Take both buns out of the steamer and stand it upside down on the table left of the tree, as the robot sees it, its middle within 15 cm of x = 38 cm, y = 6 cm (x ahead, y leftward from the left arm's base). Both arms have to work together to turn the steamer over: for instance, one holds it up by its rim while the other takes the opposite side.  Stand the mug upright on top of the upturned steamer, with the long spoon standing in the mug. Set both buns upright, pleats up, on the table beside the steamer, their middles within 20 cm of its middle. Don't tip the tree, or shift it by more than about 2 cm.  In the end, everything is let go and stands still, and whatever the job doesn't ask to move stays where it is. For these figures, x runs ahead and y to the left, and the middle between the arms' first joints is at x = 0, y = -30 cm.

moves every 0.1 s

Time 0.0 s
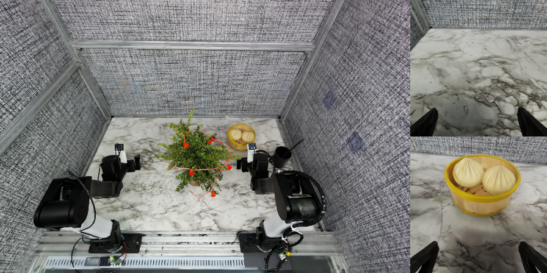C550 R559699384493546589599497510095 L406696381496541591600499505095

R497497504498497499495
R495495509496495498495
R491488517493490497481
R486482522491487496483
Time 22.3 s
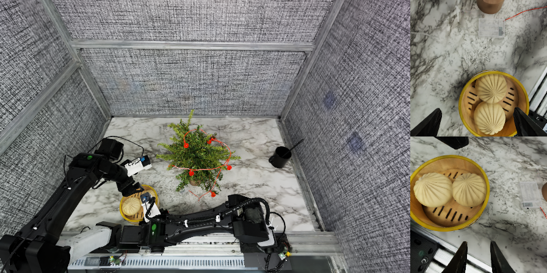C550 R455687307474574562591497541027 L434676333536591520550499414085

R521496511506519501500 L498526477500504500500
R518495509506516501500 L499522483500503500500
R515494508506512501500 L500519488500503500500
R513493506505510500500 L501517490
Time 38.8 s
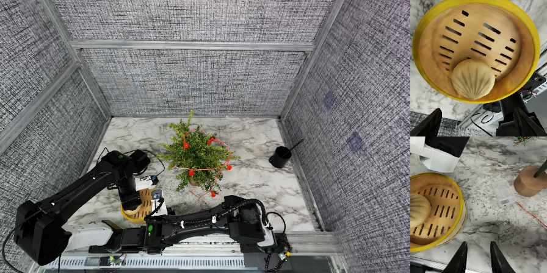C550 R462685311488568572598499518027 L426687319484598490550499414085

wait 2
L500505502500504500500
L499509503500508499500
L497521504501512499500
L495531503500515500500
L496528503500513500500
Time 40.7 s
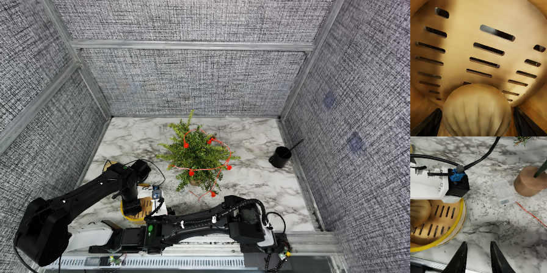C550 R462685311488568572598499518027 L424702320484599494537501407085

L498508499
L497508498
L497507497
L497507497
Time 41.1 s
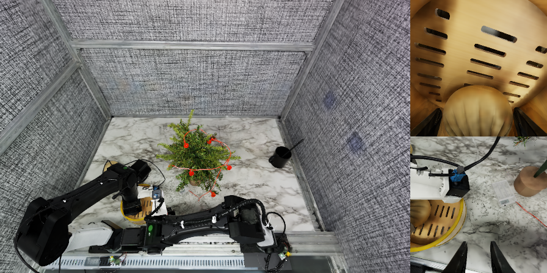C550 R462685311488568572598499518027 L424703320484599494537500407085

L498506498498501501495
L499503499499501500495
L500502500500501500490
L500500500500500500490
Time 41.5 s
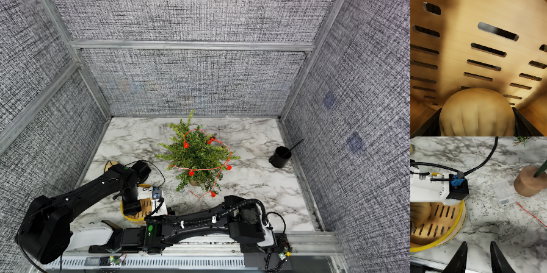C550 R462685311488568572598499518027 L423704319483598493536499407075

L500500500500500500490
L500500500500500500490
L500500500500500500490
L500500500500500500490
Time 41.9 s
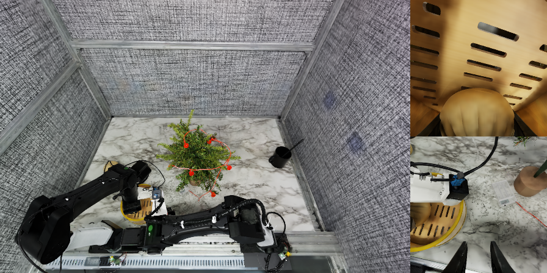C550 R462685311488568572598499518027 L423704319483598493536499407068

L500500500500500500495
L500500500500500500495
L500500500500500500495
L500500500500500500505
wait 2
L500491500
L501483501
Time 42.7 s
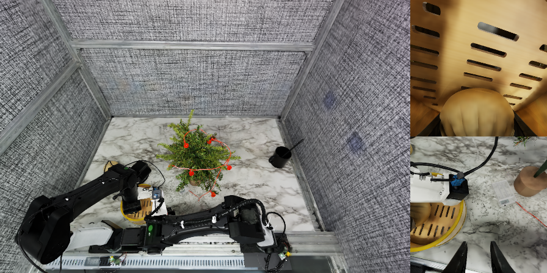C550 R462685311488568572598499518027 L423704319483598493536499407068

L501467501
L501453501
L494458503500492499500
L486470502498484500500
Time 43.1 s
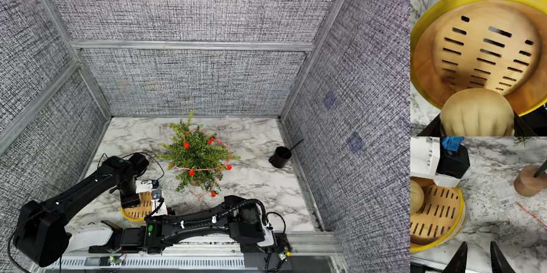C550 R462685311488568572598499518027 L423693323485599495539502408068

L473483506496479501500
L468488512497477501500
L476491512498483500500
L476493516500485500500
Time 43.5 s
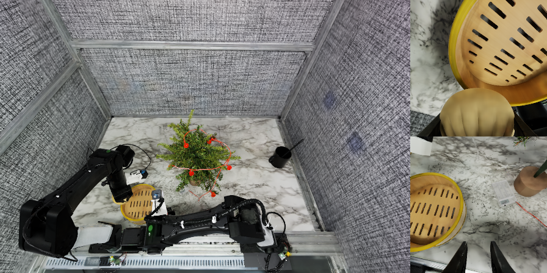C550 R462685311488568572598499518027 L414691326486598489560499420068

L474496519500485500500
L475497518500486500500
L473502521501486500500
L472506523502486500500
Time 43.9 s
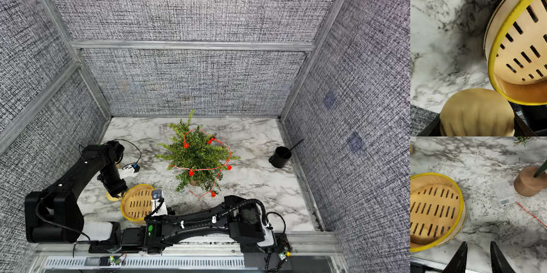C550 R462685311488568572598499518027 L405692330489598484574498432068

L473507524503487500500
L472511525503486501500
L471513526504485501500
L472513525504485501500
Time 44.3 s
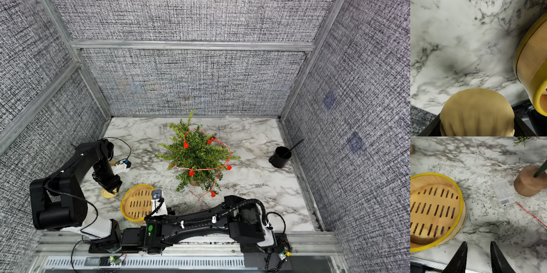C550 R462685311488568572598499518027 L396697335492598481584497445068

L471515525504484501500
L474514524504484501500
L476513523504485502500
L482513519504485501500
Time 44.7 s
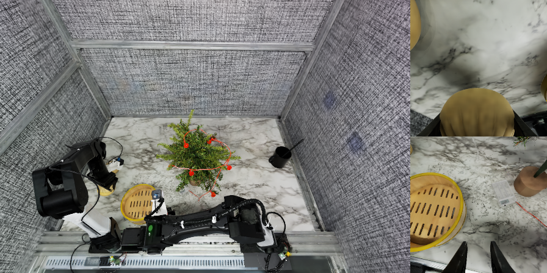C550 R462685311488568572598499518027 L387703340494598480591497458068

L488512516504485501500
L493508512503488501500
L496508510503491501500
L499507509503494501500
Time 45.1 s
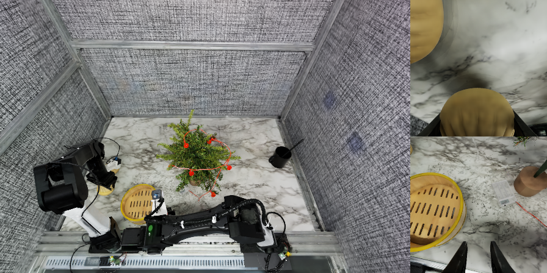C550 R462685311488568572598499518027 L385706342494598481594499466068

L500509507502495500500
L501508504501496499500
L502510501500497499500
L502510501500497499500
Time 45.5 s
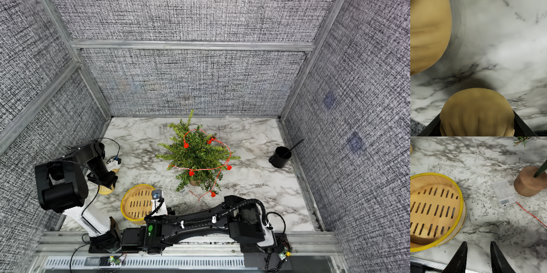C550 R462685311488568572598499518027 L385708343494598482595500468068

L502510501500497499500
L502510501500497499500
L502507501500497499500
L502505501501497499500
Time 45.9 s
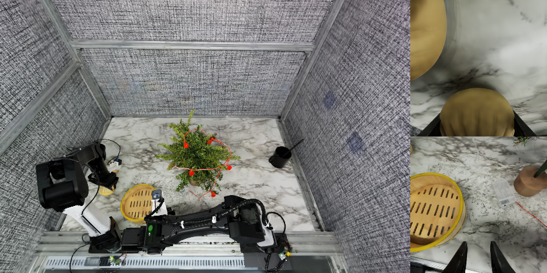C550 R462685311488568572598499518027 L385710343494598482595500468068

L502503501
L502502501
L502501501
L502501501
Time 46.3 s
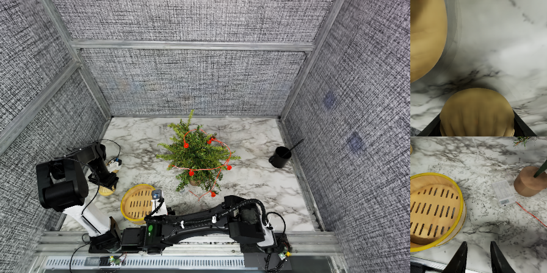C550 R462685311488568572598499518027 L385711343494598483595501468068

L502501501
hold
hold
hold
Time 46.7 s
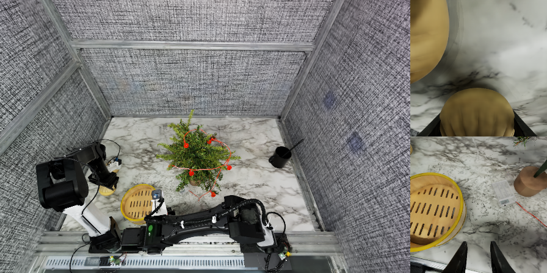C550 R462685311488568572598499518027 L385711343495598483595500470068

hold
hold
hold
hold
R496505508 L499499500500501501522
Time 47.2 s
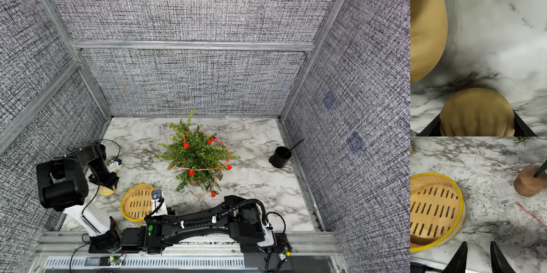C550 R462685311488568572598499518027 L385711343495598483596500471071

R492510516500498500500 L499499501500502501522
R484516525 L499499500500502501515
R479522532
R479521525
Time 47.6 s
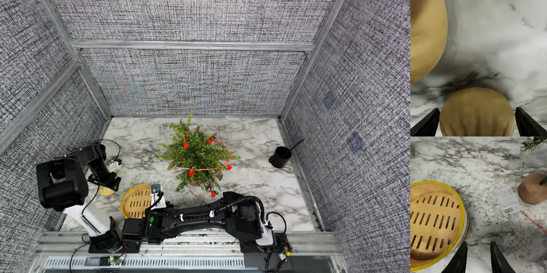C550 R460688318487568572598499518027 L385711343495598483596500471089

R475524519500497500500 L500490502
R470521516501496501500 L500481503
R473514510501497502500 L501466506
R480509506500498502500 L502455507
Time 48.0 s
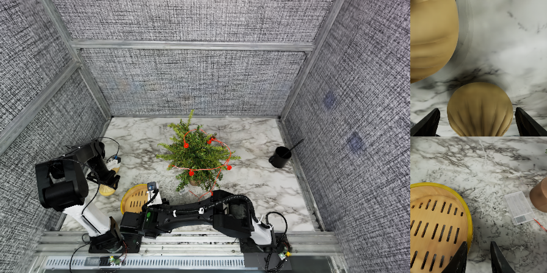C550 R454693322487567573598497520027 L384707345495598483596500470089

R489505504 L503458504
R492504503 L507463499501495497500
R493505503 L509468495501488493500
R493505502 L513470494503482489500
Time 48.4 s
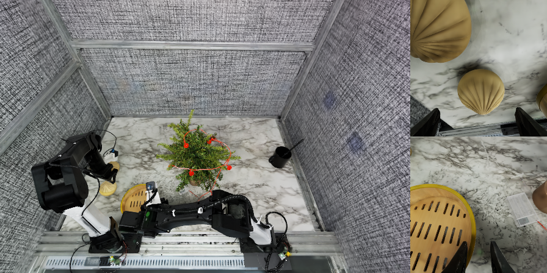C550 R453693323486567573598498521027 L385697347498599484597498474089

R495505502 L515470495505478487500
R497505501 L520470494506476485500
R498503500 L524469495506476484500
L527468495507476484500
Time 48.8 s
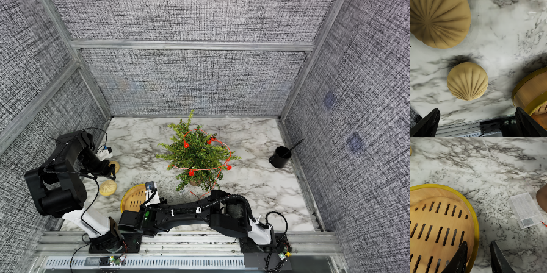C550 R452694323486567572598498521027 L389691345512599490599487495089

L528467496507475484500
L528467496506475483495
L528467496506475483495
L528467496506475482490
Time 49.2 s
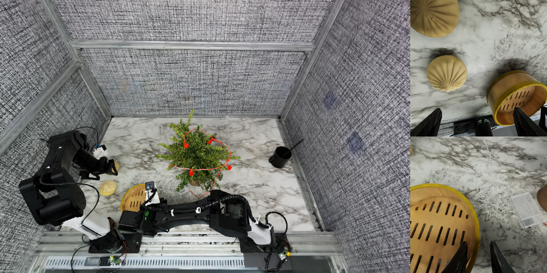C550 R452694323486568572598498521027 L395684344527596500595474516084

L528466497506475483490
L528466496506475482490
L529467496505475482490
L528468495504475481490
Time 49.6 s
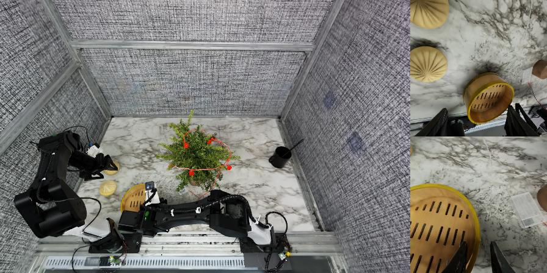C550 R452694323486568572598498521027 L401675344538592514585460534069

L528469494504475480490
L527469494504475479490
L527468494504476479490
L526467494504476479490
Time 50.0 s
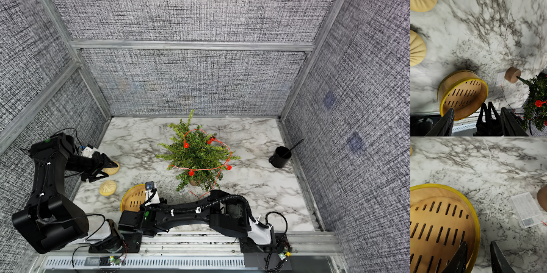C550 R452694323486568572598498521027 L407666342546584529568446550054

L525467494504477479490
L523466493504477479490
L522466493504477478490
L521465492504477478490
